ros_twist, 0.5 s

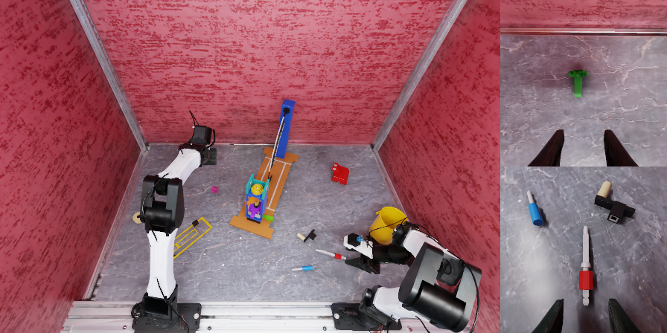R 176 -294 46, 23 61 -76, 95 -32 2, 41. L 574 242 103, 61 4 -79, 3 -100 -3, 38. Camera -127 61 893, 64 -1 -77, 0 -100 1

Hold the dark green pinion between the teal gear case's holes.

right_twist: {linear: {x: 0.002, y: 0.000, z: 0.001}, angular: {x: 0.01, y: -0.01, z: 0.00}}
right_gripper: {position: 0.040}
left_twist: {linear: {x: 0.048, y: 0.020, z: -0.050}, angular: {x: 0.00, y: -0.01, z: 0.03}}
left_gripper: {position: 0.037}
